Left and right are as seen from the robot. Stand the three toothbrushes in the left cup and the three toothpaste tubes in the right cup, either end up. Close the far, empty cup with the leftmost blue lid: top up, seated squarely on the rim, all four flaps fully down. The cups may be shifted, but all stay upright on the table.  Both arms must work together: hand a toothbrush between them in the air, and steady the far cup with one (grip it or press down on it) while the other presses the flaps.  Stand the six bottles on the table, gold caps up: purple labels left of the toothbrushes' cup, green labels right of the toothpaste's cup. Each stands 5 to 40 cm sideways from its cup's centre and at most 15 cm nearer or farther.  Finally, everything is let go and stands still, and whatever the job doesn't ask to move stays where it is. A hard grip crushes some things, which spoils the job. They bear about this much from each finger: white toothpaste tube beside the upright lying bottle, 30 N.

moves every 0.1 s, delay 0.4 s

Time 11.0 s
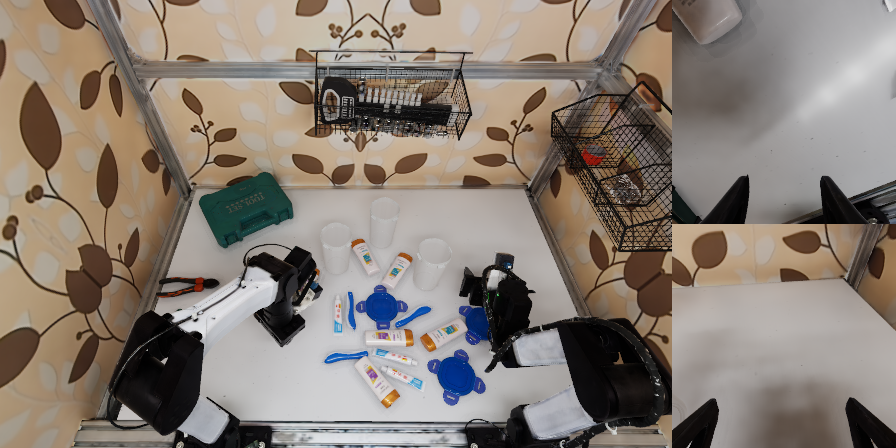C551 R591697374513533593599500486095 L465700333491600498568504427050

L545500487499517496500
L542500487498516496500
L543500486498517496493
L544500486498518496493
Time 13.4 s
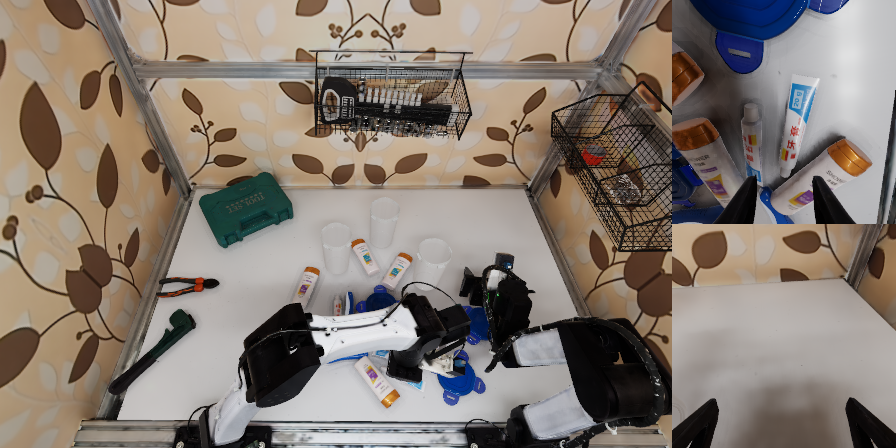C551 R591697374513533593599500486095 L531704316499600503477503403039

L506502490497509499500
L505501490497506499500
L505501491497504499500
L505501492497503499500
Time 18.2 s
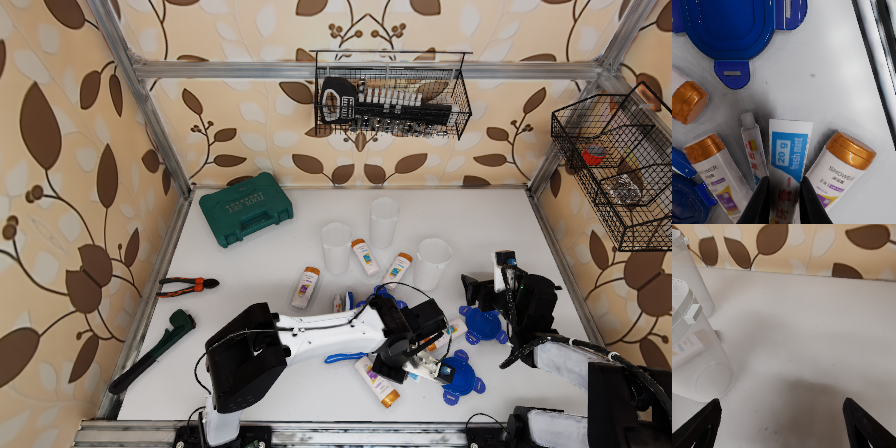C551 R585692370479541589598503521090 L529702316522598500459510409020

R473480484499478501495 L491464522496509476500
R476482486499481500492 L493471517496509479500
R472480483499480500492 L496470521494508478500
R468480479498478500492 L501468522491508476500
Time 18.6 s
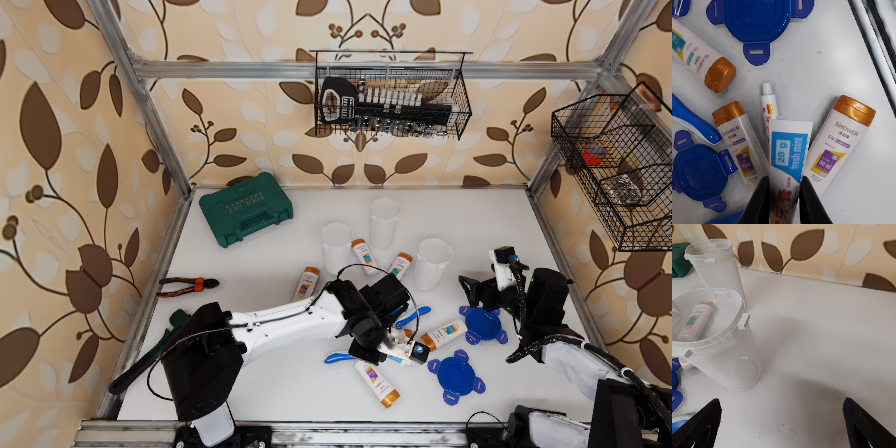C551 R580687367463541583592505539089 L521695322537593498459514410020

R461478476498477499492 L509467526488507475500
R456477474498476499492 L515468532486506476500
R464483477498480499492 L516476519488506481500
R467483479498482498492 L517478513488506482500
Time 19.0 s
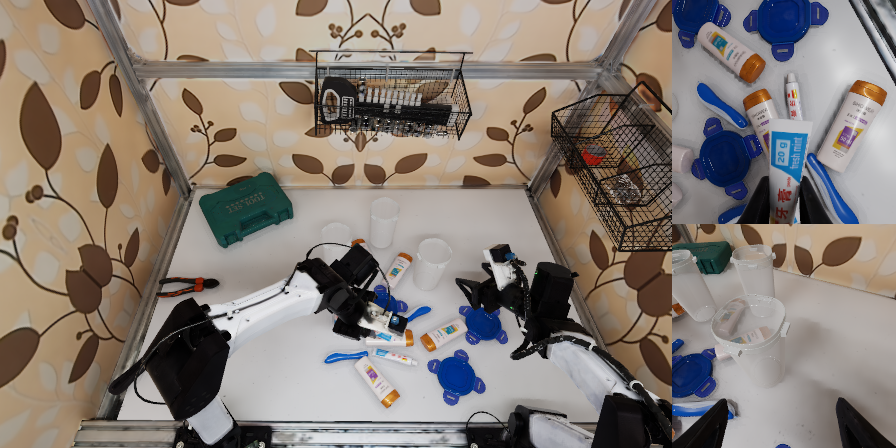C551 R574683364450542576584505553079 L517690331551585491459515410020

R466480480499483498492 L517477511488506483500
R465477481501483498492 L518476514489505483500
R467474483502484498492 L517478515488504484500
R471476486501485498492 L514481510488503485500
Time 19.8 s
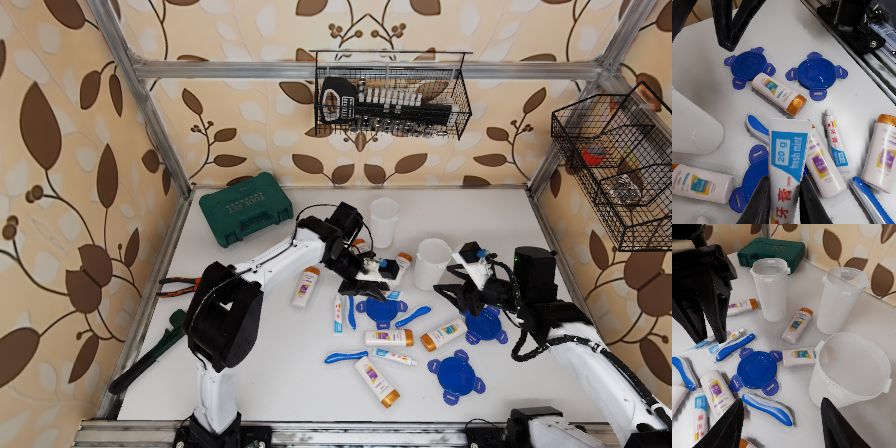C551 R553671355428545553560503580055 L524682349573563472459507409020

R487492494499493498500 L506482503494502491500
R488492495499493499500 L505484504494502491500
R489493496499494499500 L503485504494501491500
R490493496499494499500 L503486503494501492500
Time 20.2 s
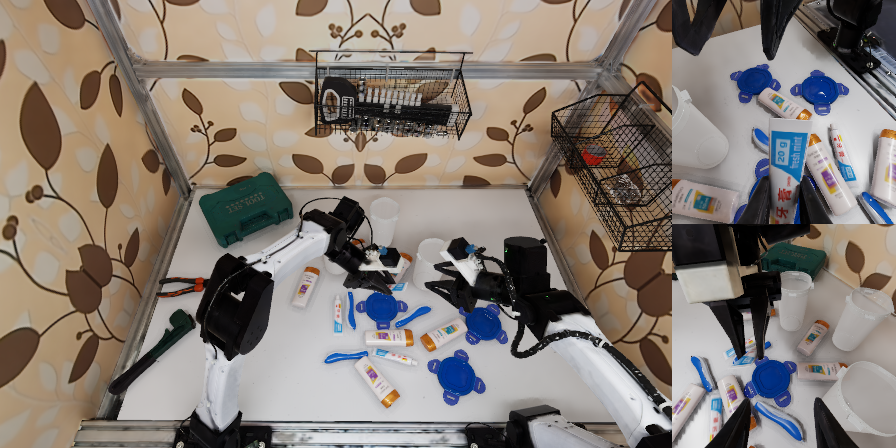C551 R546667353424546546552500585046 L527681352577555467458503409020

R489492496500494499500 L503485503494501492500
R489491496500494499500 L504485503495501492500
R492492497500495499500 L503486502496501493500
R495494497500496499500 L502487500497501494500
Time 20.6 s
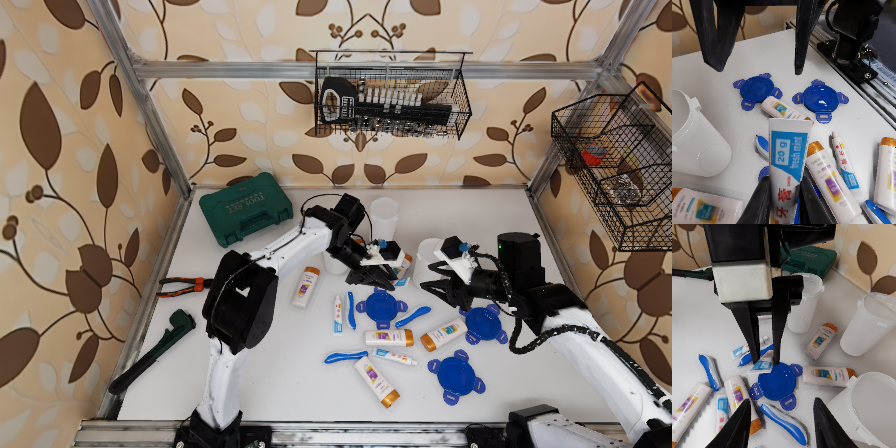C551 R543666352422547542548501588046 L529680353579550464458501409020

R497495497 L501487500497501494500
R497496497 L500488499498501495500
R497495497 L500488500498501495500
R497495498 L500489500499501495500
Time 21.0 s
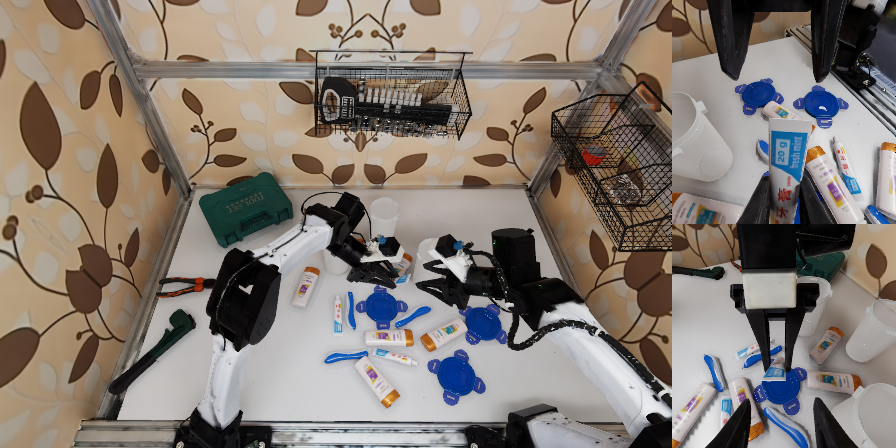C551 R541664352421548539544500590046 L529679354580547462458499409020

R498495498 L501490500499501496500
R498497498 L500494499
R499499498 L501496499
R499500498
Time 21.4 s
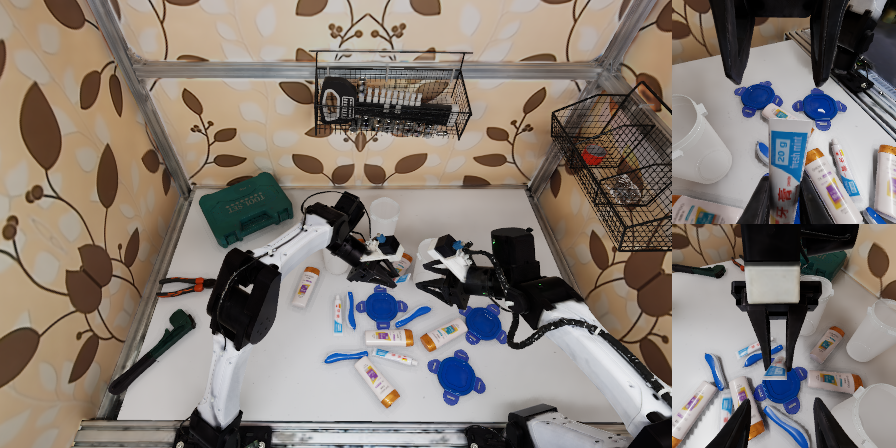C551 R541664352421549538544500590046 L529678354581545462457499409020

hold
hold
hold
hold
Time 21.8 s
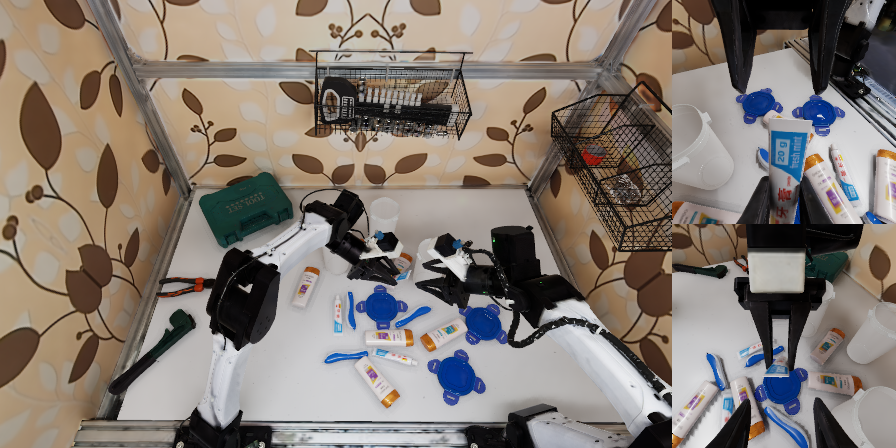C551 R540663351421549537543500591046 L530676354582542461457499410020

R492502507502502501500
R484504513504504502500
R478511514503504501495
R478519514500504500495
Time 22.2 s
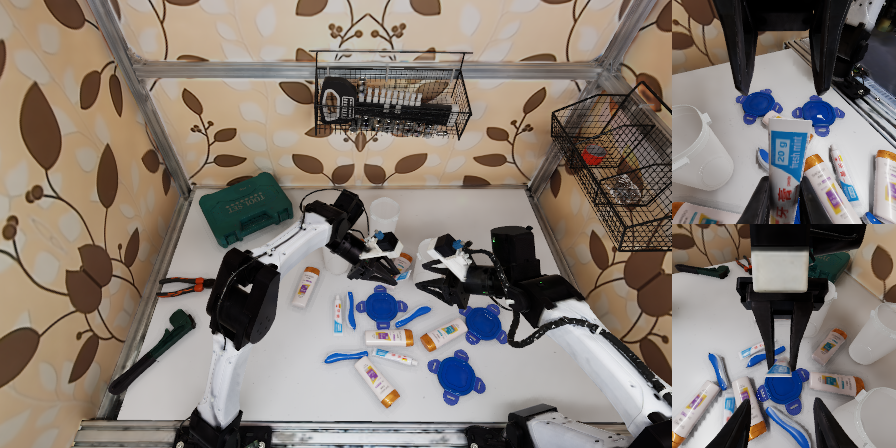C551 R540663351421549537542500591046 L530676354582542460457499410020

R488520510498504499492
R497516506498504499492
R503510503499504499492
R503507502499504499492
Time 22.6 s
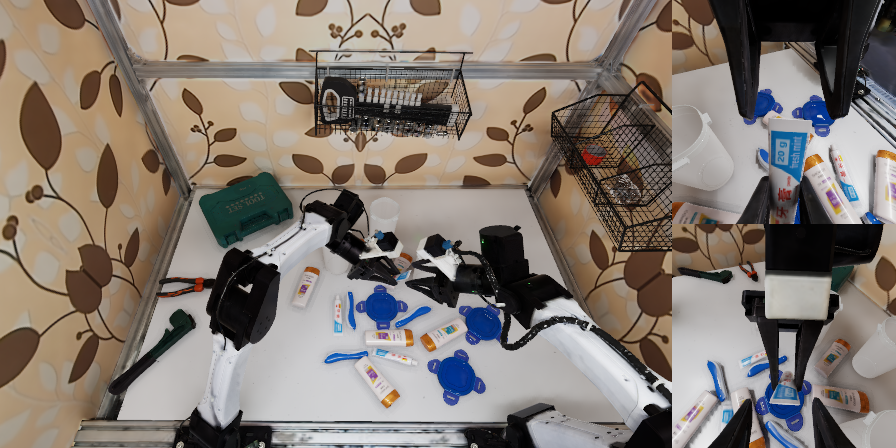C551 R534664352419546536539498592043 L530676354582542460457499410020

R503507502499504499492
R503507502499504500492
R503507500498503500492
R502507499498502500492
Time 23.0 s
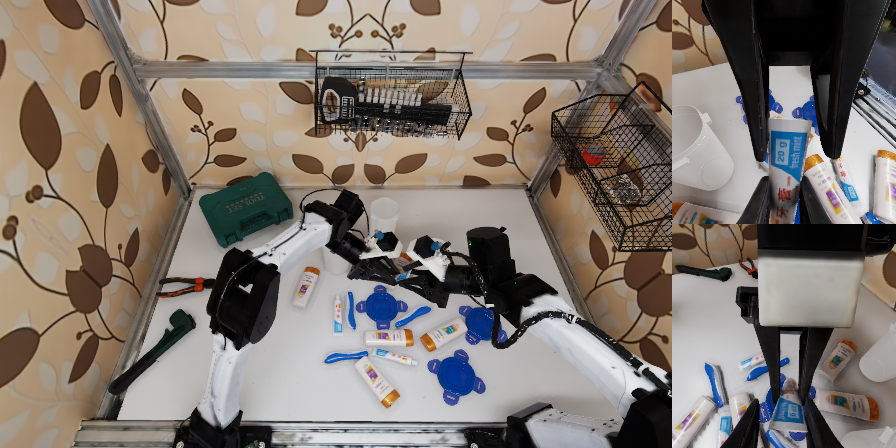C551 R531667353419547535539499592031 L530676354582542460457499410020

R502506499498502500492
R502505499498502500495
R502505499498502499495 L500498501501499499519
R502504499498502499506 L500498501501499499519
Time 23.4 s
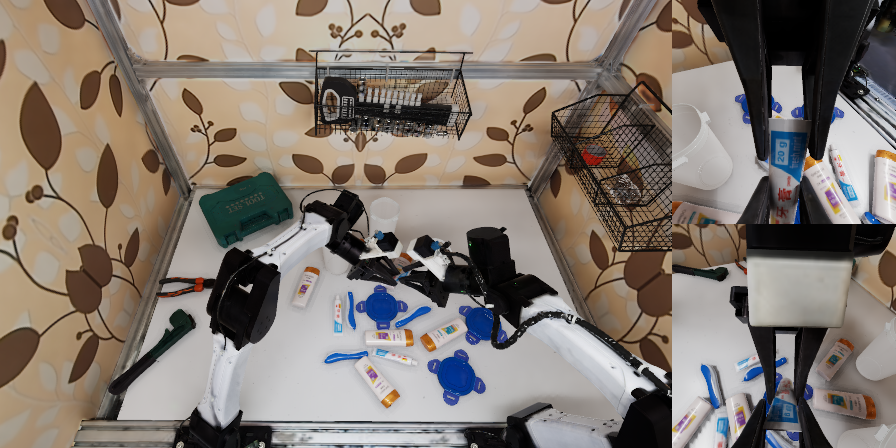C551 R532667354420547537541498591023 L530676354581542460457499410020

R502503499 L500498500500499499512
R500498500 L499499498
R500496501 L498499497
R500495501 L498499497
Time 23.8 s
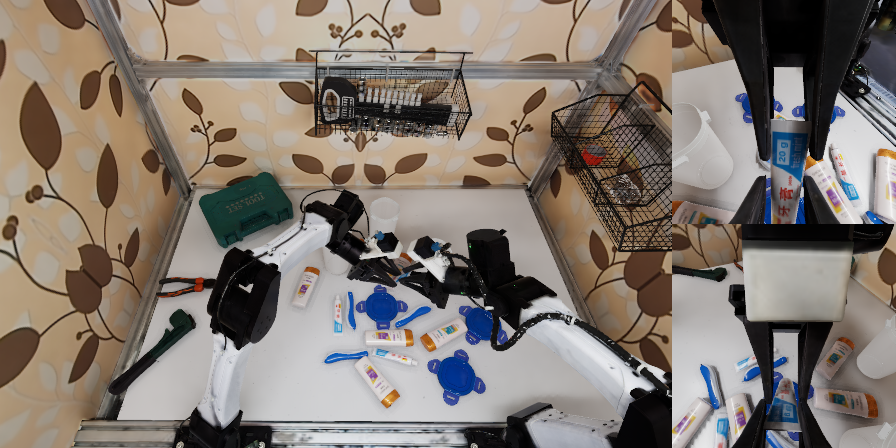C551 R532669354420548537542500591023 L530676355582542461457500410032

R500497499501499500500 L497497495499501500500
R500499497500498500500 L496497493499502501500
R504492495 L485492497
R508483494 L475489502500502502500
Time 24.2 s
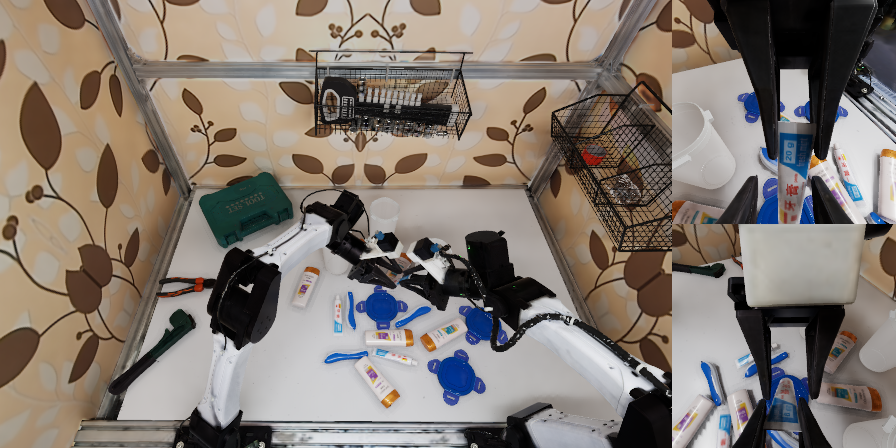C551 R532670353421549537543501590023 L530677355582542461457499410038

R516480497503501500500 L474490507506502508500
R521478501505503501500 L477494508511503513500
R528484511503505497500 L486508497515505519500
R532490518500505493500 L492518488517506522500
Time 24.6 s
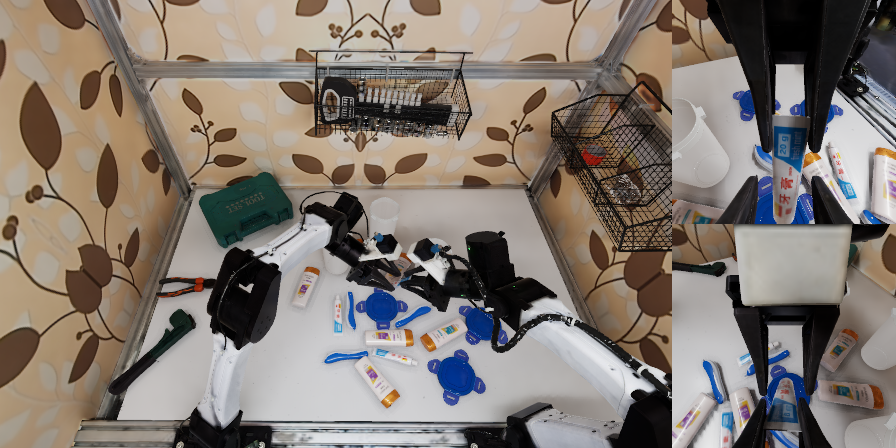C551 R533670352422551536543502590023 L528677354581543460457497410038

R528487527496503488500 L495523479517506523500
R523484532493501485500 L496519475518505521500
R516487527492499486500 L495513481516504517500
R516489525490499485500 L495514483517503517506
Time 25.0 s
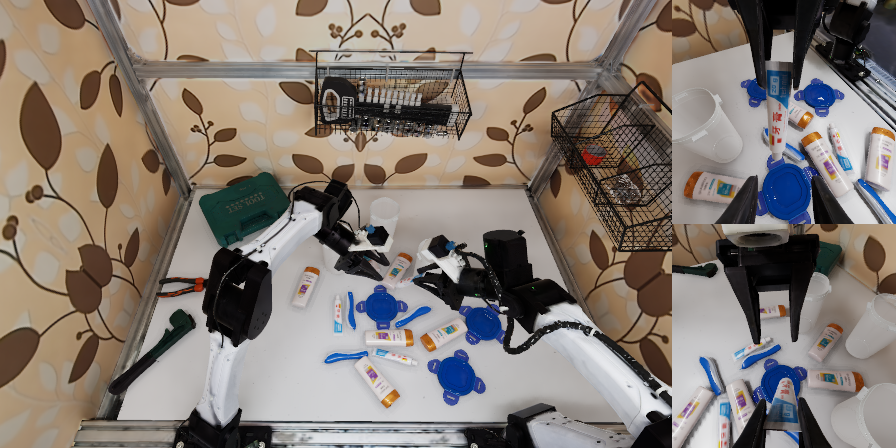C551 R540666353425551542549500587023 L522674357577553464456503410038

R518491523488499484500 L495518482517502518506
R515493519489499486500 L494518485514501516500
R517496519488499485500 L495518481515502517506
R519499518485499483500 L495519480517502519506
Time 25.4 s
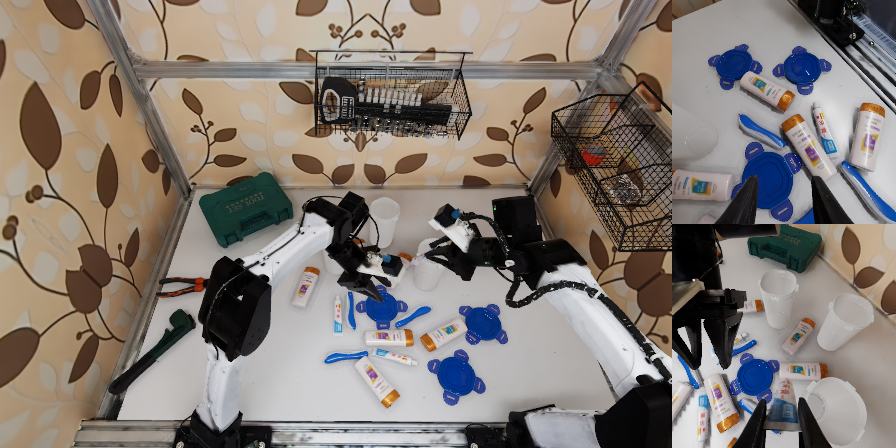C551 R546658364433560542552497586023 L523679347563571467449505414039

R520501522486499482500 L493523473518503522508
R522510520486499483500 L494522470519503523506
R518517504487498487500 L494514484515501516500
R513516496489498491500 L492513487515500516509
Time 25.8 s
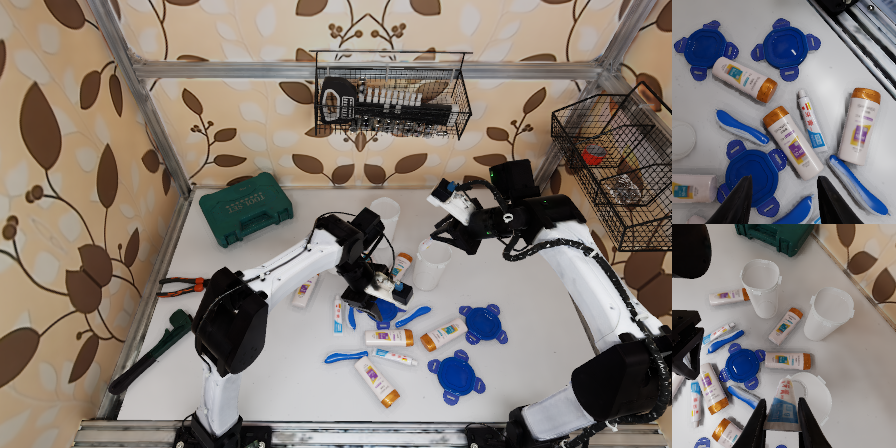C551 R549652373441572537551497586023 L522685339549583473444507418047

R509512492492498495500 L492514484515501516508
R506507496496499497500 L492512486513501514505
R504505500497499499500 L495513478514504515500
R503505501 L494512480514503515500
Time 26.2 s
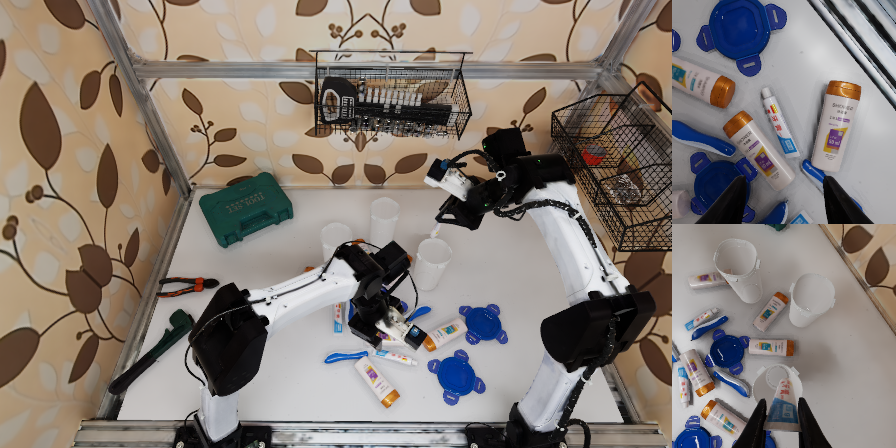C551 R553651381452582531551497586023 L522691326531593481436505423056

R502504502 L493510485513502513500
R501504502 L493511486513503513500
R500502501 L492512490512502513500
L491513492512502513500
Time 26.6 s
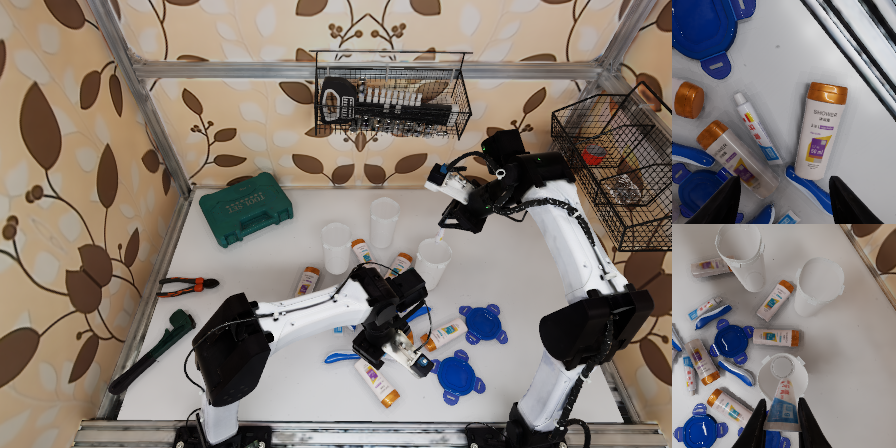C551 R555652379454584527550499586023 L522696318518598489432504427063

L491514493510502513500
L490514497508501512500
L490515500507500512500
L491515502507500512500
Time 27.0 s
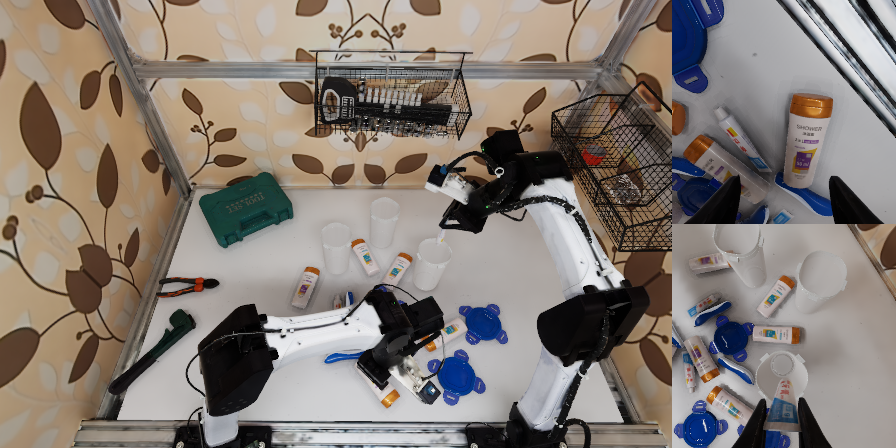C551 R555654380455585526550501587023 L523698312510600498428506431063

L492515501508501512500
L493514501508502512500
L495512501508502512500
L496510503508502511500
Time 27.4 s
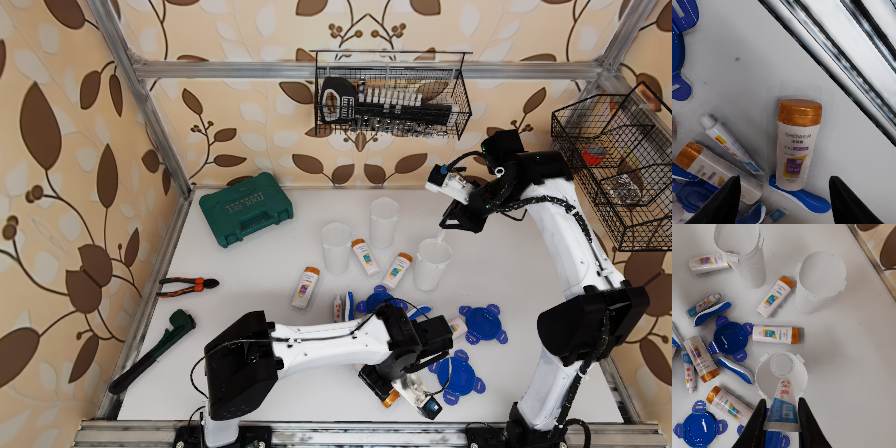C551 R555653380455585526550500587023 L522700308503600504426505433063

L496507504507502509500
L495505505506501507500
L495503506505501506500
L496503506504500505500
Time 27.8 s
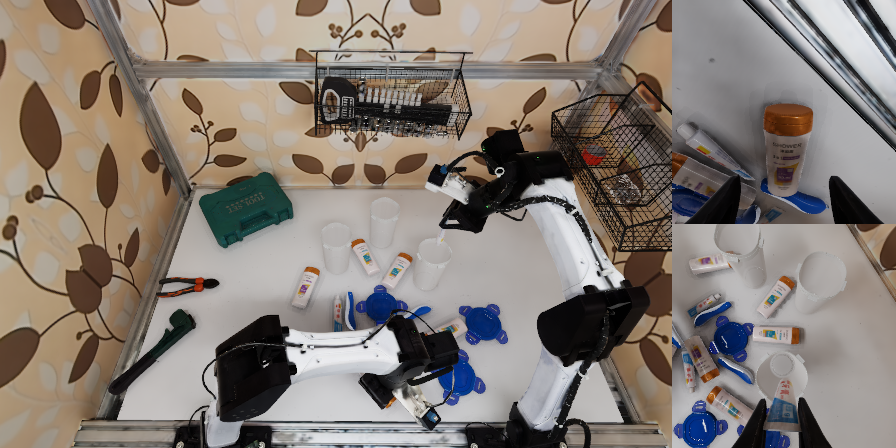C551 R555653380454585526550500587023 L521703307495600508425501434063

L497503506504500505500
L497503505504501505500
L497503504503501504500
L497502503502501503500
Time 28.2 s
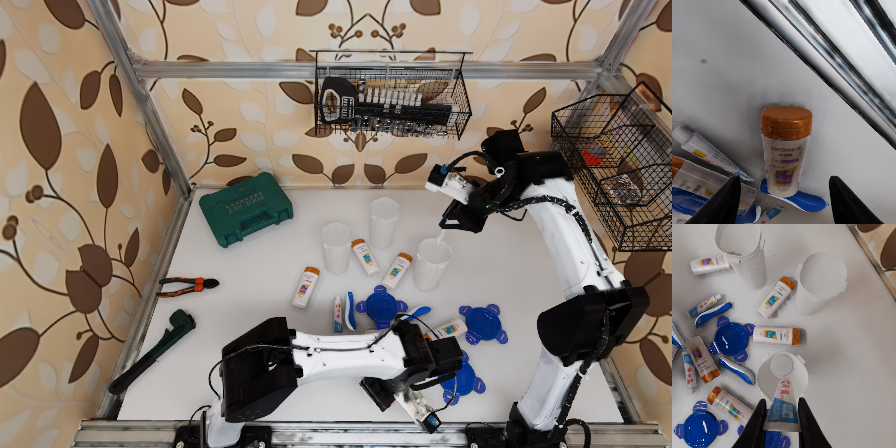C551 R555653380454585526550501587023 L521704306492599510424501435063

L498500502
hold
hold
hold
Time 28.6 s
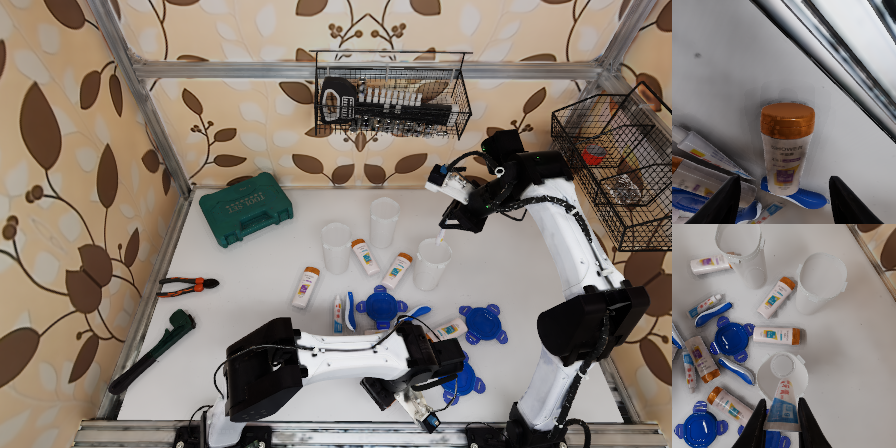C551 R555653380454585526550501587023 L520705307489599512424500435063

hold
R500509506503500498500 L502508503500501498500
R500519511505501497500 L503515507501502496500
R499534511503501495500 L501521507501502496500
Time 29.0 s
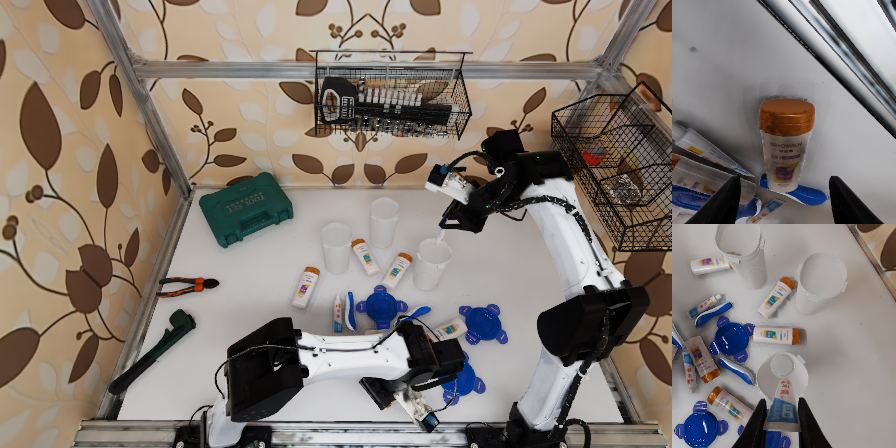C551 R555653380454585526550501587023 L520705308488598513424500435063

R499539508502501494500 L498524506
R500525506504501495500 L500517506
R498524504503501495500 L501517506500500498500
R497526502502501494500 L500518504
R497523500502501495500 L497518502
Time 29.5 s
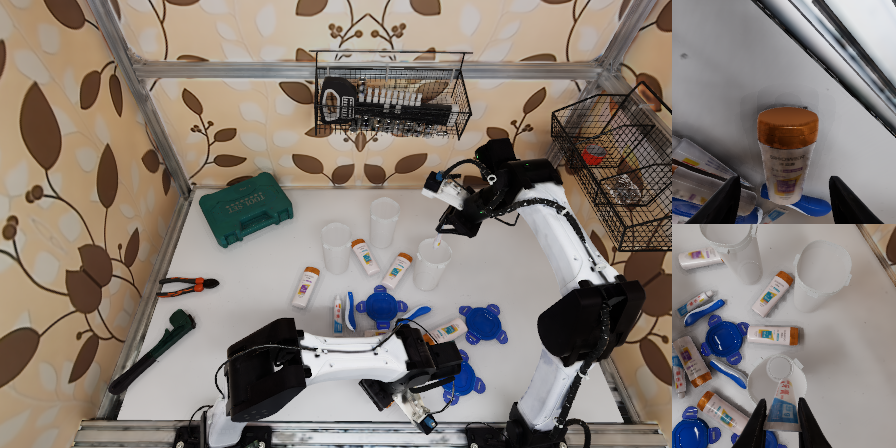C551 R555662382455586525550501587023 L520709308490599514423501437063

R498523497500501495500 L495516501500500501500
R499523497500501495500 L497513502
R499524498500501495500 L497513502500500501495
R498525497499501495500 L495513501499500501495
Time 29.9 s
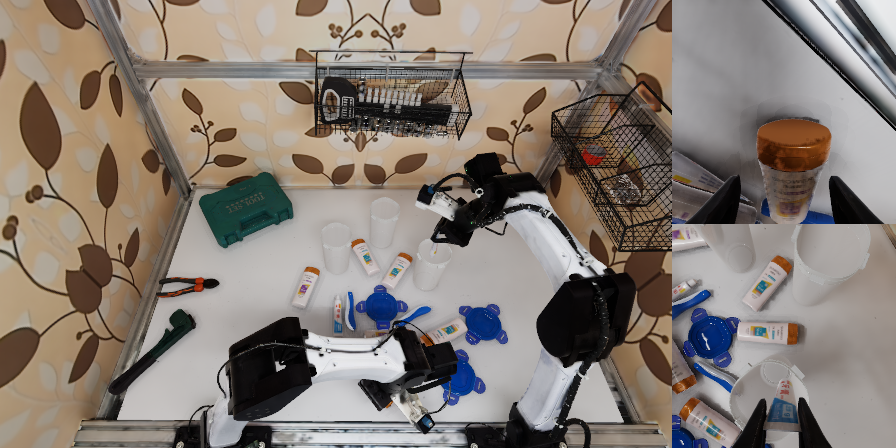C551 R554673383458588524550500587023 L520713309491599514422502437063

R498525497499501495500 L495511501499500501492
R499526496498501495500 L495508501499500501492
R500521495497501495514 L496507501500500501492
R501514494497500496508 L496507501500500500492
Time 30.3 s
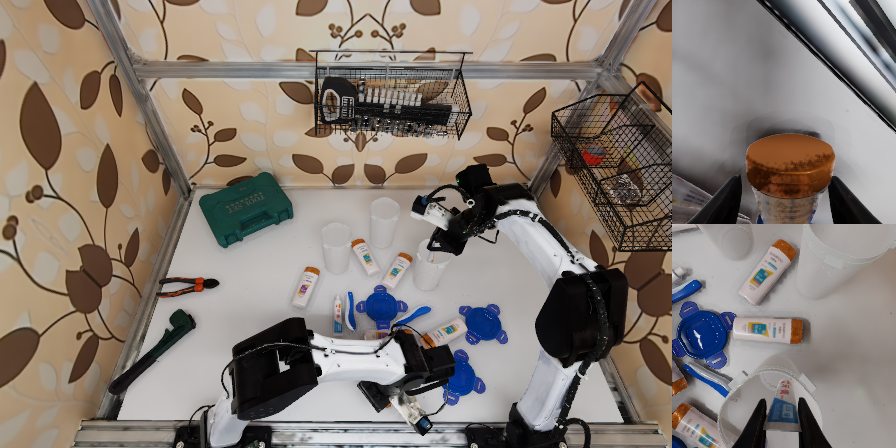C551 R554680383461589522550500587023 L520716309490599514422501437060

R501511493496500496500 L493507501499499502492
R502512490495500496500 L490507500499499503492
R503502487493500496500 L502491502500498498492
R504492484492500496500 L515475505501497491492
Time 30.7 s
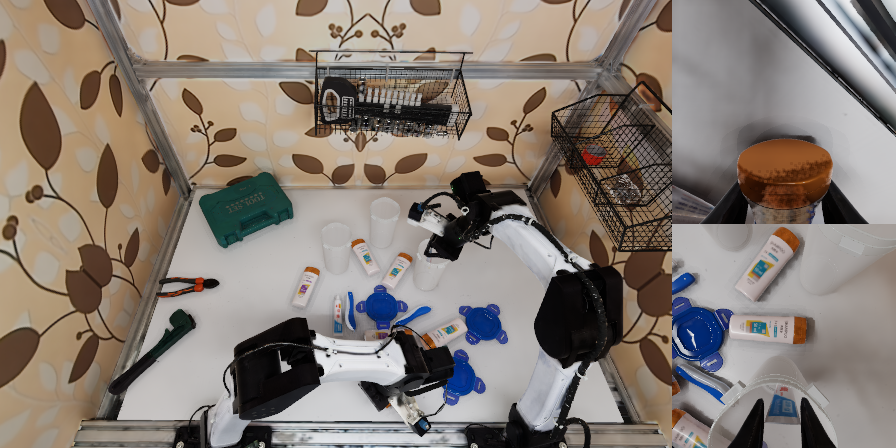C551 R553684382462590522550499587030 L519717309489598514422500437049

R505479484493499495500 L512468509502493485495
R506472486495498495500 L509462512503489478495
R505476484495491492500 L498459518503487474506
R505483482496485489500 L493461521502486472500
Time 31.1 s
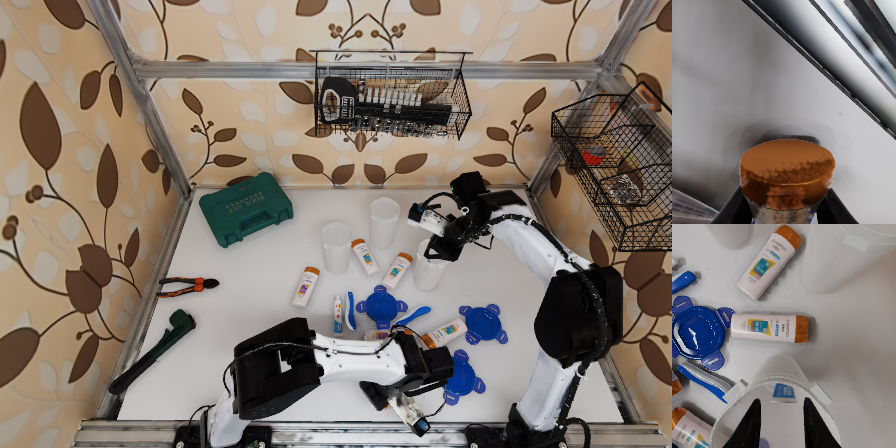C551 R553684381463590521550501587031 L519716308489598513422499437042

R502494477496480486500 L490465526502487471500
R498502472496477484500 L489469529502489471500
R498507475496482487500 L497476520501493477500
R497508473497482487505 L498476521501495476500
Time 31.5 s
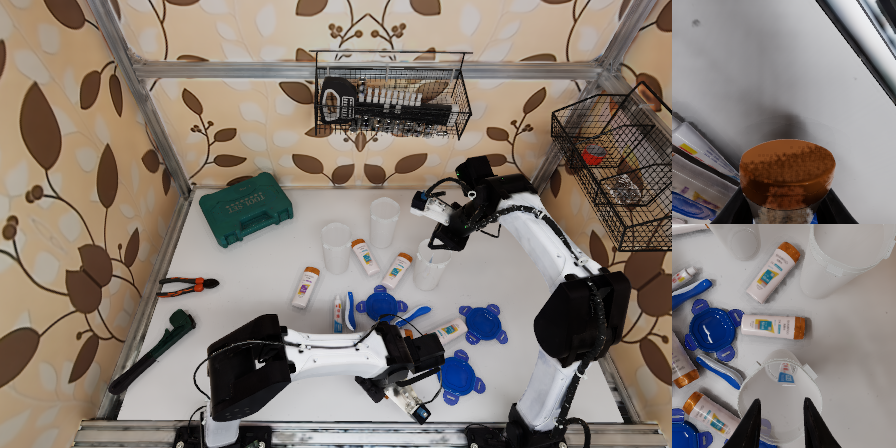C551 R553672381463591521547499588031 L518709312502599516429512431042

R498510471498482487505 L497476523501496475500
R498509473499484489500 L495479518501497478500
R498511468499483489500 L493474524503496477500
R500509466501483488500 L494473526503497475500
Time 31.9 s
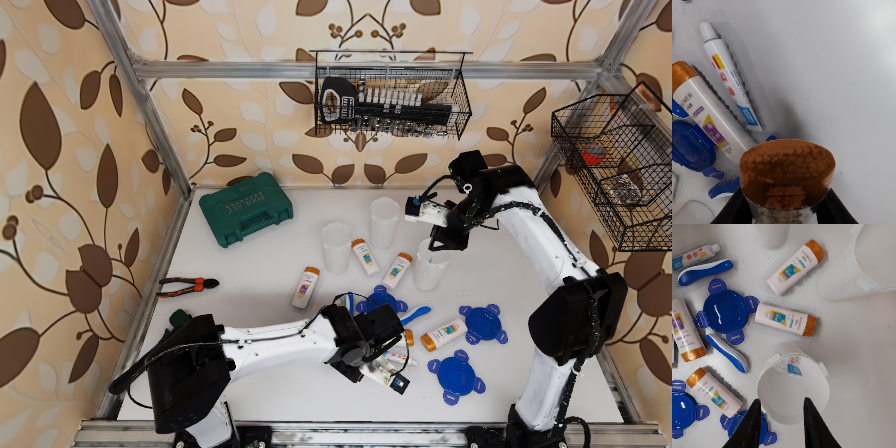C551 R551669376468594515530495595032 L510703321519596519443526422042

R500506469502484489500 L494476523503498477500
R499509472503483490508 L490475527504497476500
R500514475503482490508 L491474527504498476500
R502518477503483490505 L491475525504499476500
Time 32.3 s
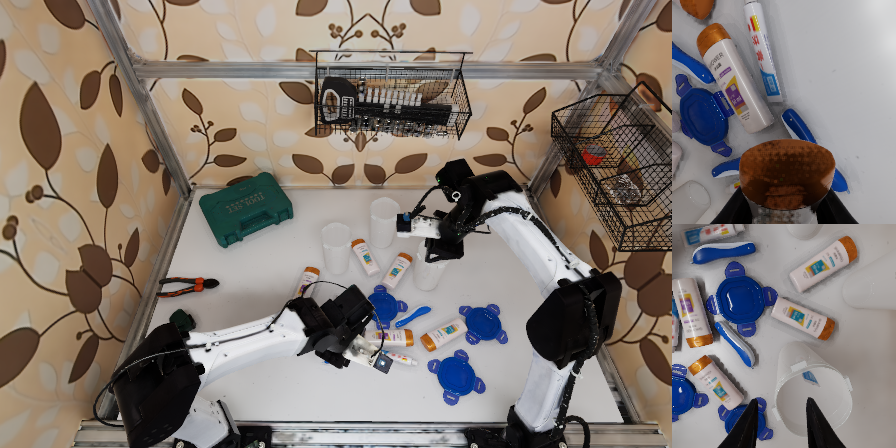C551 R548673370473596509514495599035 L503700327532593520455534418042

R502523476501484489500 L489474529505498476500
R502525476499485490500 L489473528505498475500
R503525476498487490500 L489474527506499477500
R505529482499485490500 L488473528506498476500
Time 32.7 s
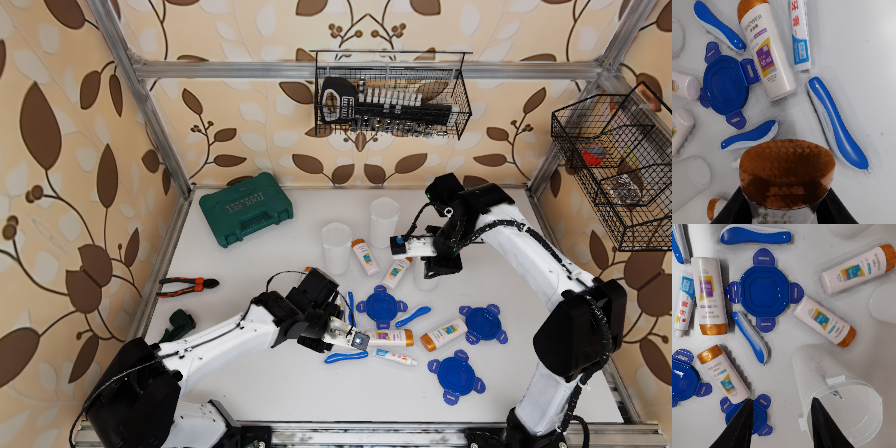C551 R546677363479597506498493600042 L495698336544587524468539414042

R506532488501483490500 L488472529506498475500
R506532492501483490500 L488473527506499476500
R506531495501484490500 L488476528505499477500
R505532497501485490500 L487478528503499477500
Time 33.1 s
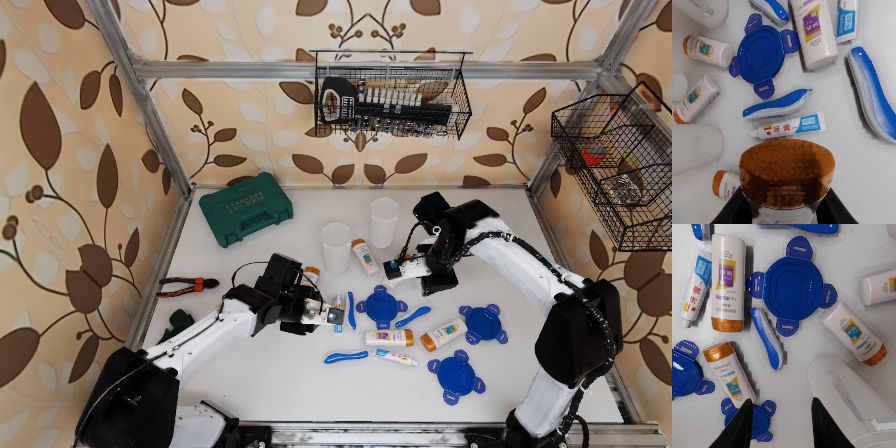C551 R545685356485599501484496599043 L486696345554579528484542411042

R507534497499486490500 L487478528503498478500
R507534495498487490500 L486474531505497477500
R507531495498487490500 L486469535506497477500
R507528494499488490500 L486468535506497477500
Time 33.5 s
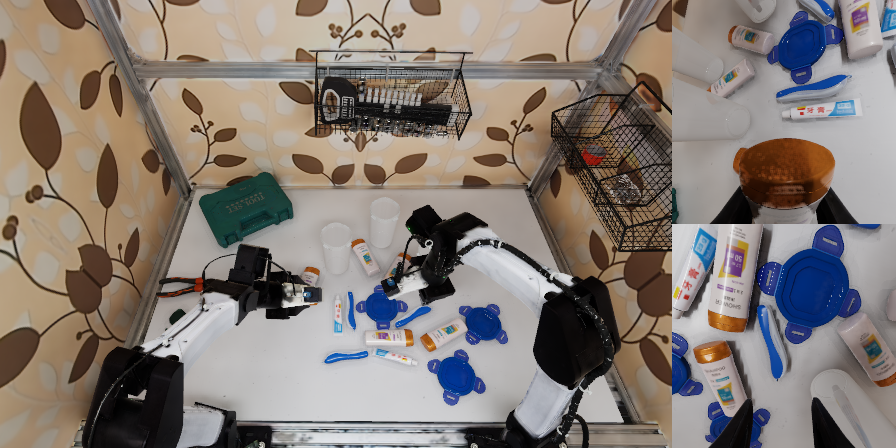C551 R544693355489599502470495595043 L478693354564569534501543410042

R508521493498491492500 L484470537506496478500
R508515492498494493500 L482471536505496478500
R508510492498495494500 L482472535504495479500
R509510490497496494500 L480472536504495480500
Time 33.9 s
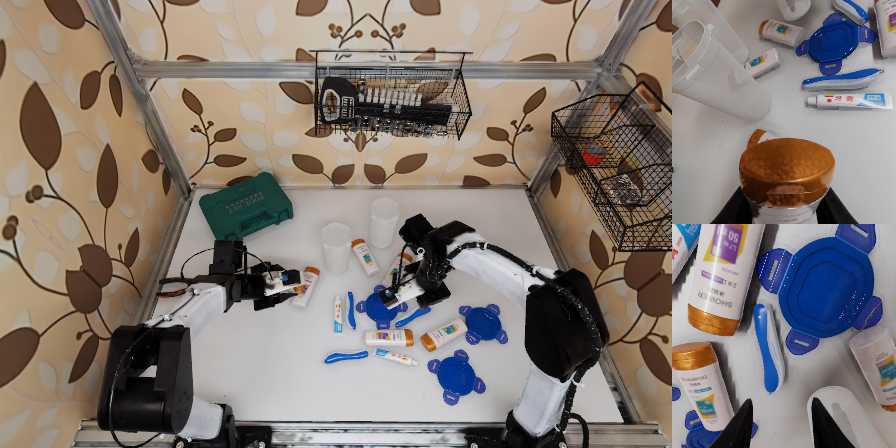C551 R544701356494600501461496592043 L469693363571560537517537409042

R509510489497497493500 L479473536505495480500
R509509488496497493500 L481474534505495482500
R508507490497498494500 L479477535504494481500
R506505492497499496500 L478478536504493481500
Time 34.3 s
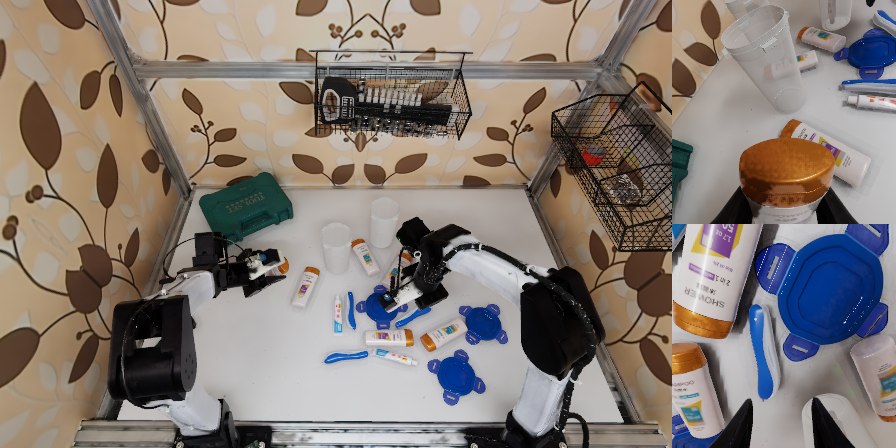C551 R544703357495600503457495590043 L461692373575549544532531410042

R505503494497499497500 L481477532505495483500
R503502496 L479481532504493483500
R501500498 L478482533503492482500
L484481527504494486500
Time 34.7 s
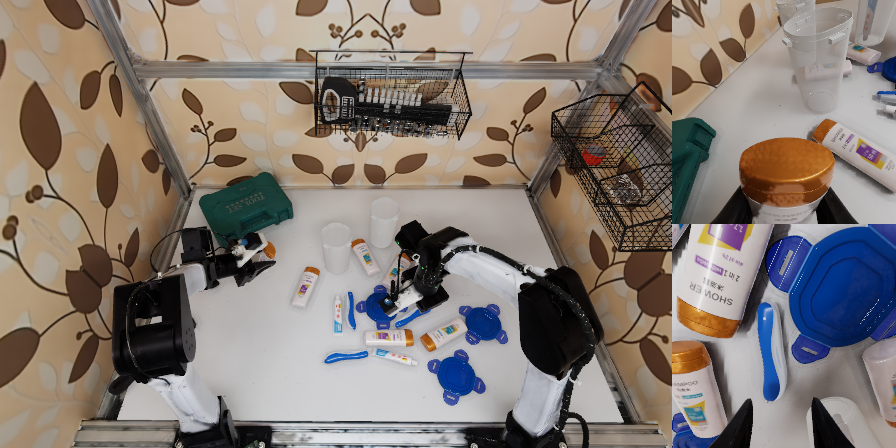C551 R545705356499600502454498589043 L453692383577539551546521414042

L484485526504493485500
R499499501 L485486525504492484500
R498499502 L488495522506494487500
R498499502 L490500515507497492500
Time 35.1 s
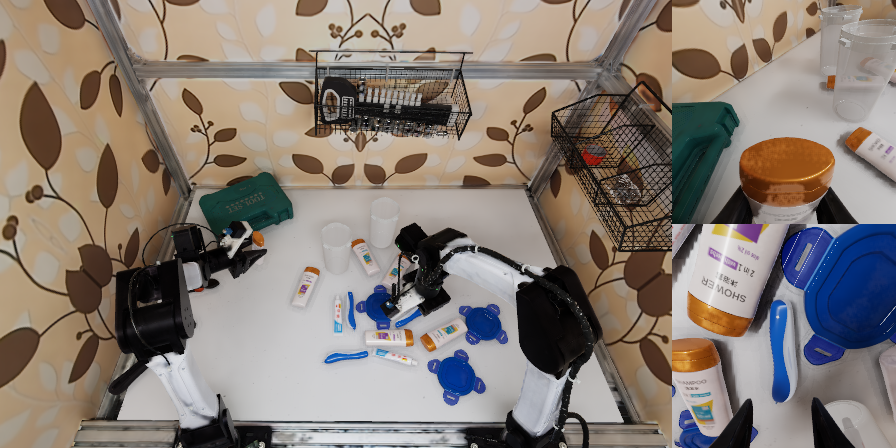C551 R546706354501600499454501589043 L445694392575530558559509420042

R498499502 L494498510509500497500
R498499502 L497491508510502500500
R499499502 L498495506508502500500
R498499501 L498499503506501500500
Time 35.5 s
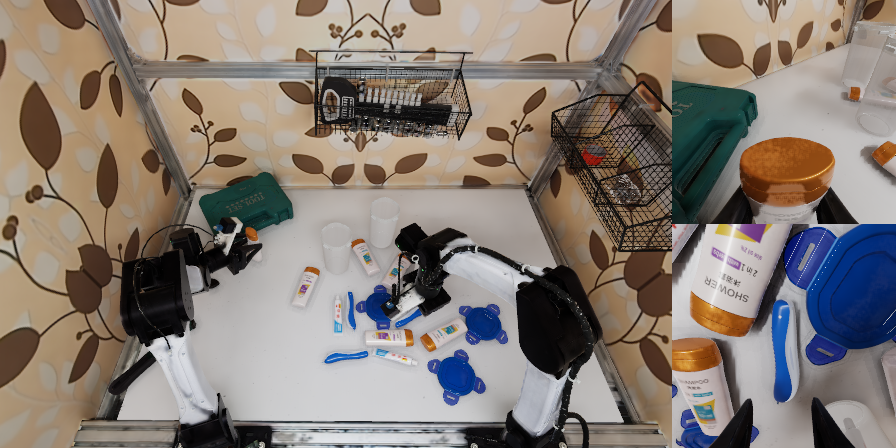C551 R546706354501600499454502589043 L441699398573523564567496426042

R498498502 L498502502505501500500
R498498502 L498505501504500500500
R499499501 L498508501
L498511500
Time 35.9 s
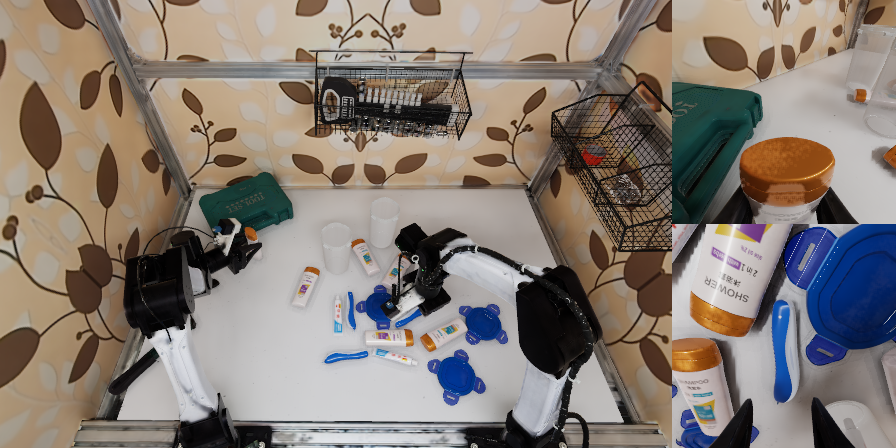C551 R546706354502600499454502589043 L440700400573519565567497426042

L497514500
L497514500
L497514499497498500500
L497514499496498500500
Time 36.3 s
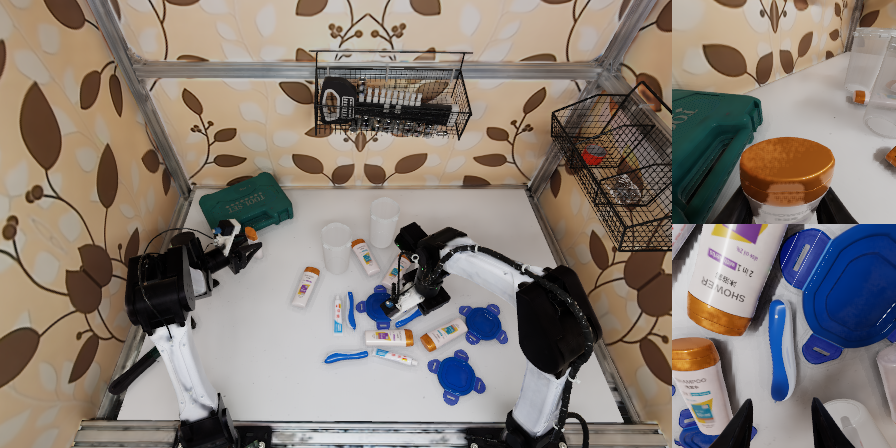C551 R546705354501600499454501589043 L441699401575516565566501424042

L497514499496498500500
L497514499496498500500
L497514499496498500500
L497514499496498500500
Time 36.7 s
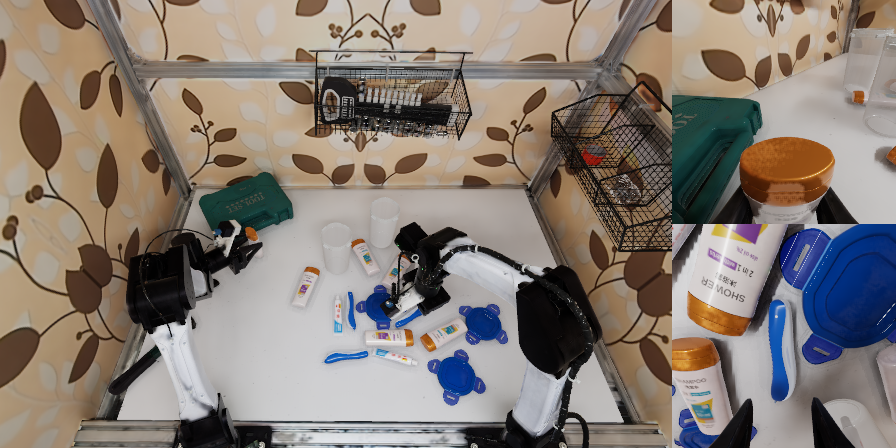C551 R546705354501600499454501589043 L441699401575514564565503424042

L497514499496498500500
L497514499496498500500
R501503501505501502500 L497513499496498500514
R502506502509501505500 L497512499496497500508
R502507503513501507500 L498506498497498500515
R500500509517501509500 L499490499501500501509
R497499515518501509500 L491477494505501502507
R496502517517500508500 L483470487506501502500
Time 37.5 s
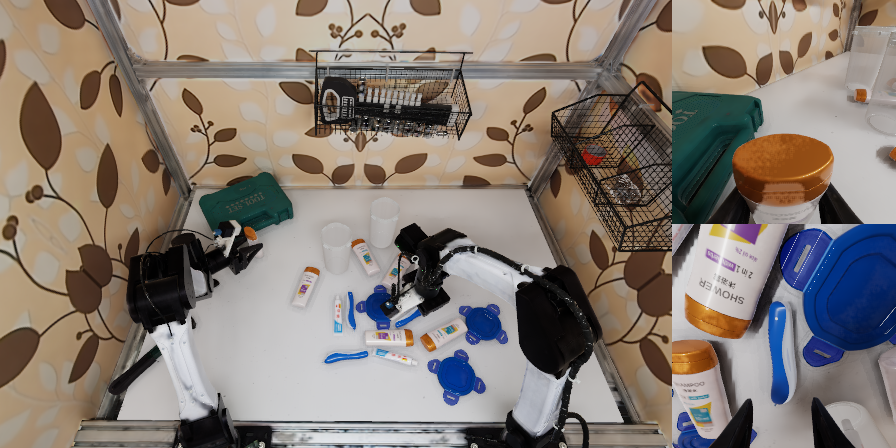C551 R546707354501600499454501589043 L440702401574516565566500425049

R496508516513500506500 L477462482508501502500
R497512514510500504500 L478455479509503502500
R498511513507501503500 L494452476509505501500
R498508513507501503500 L509454472508507500500
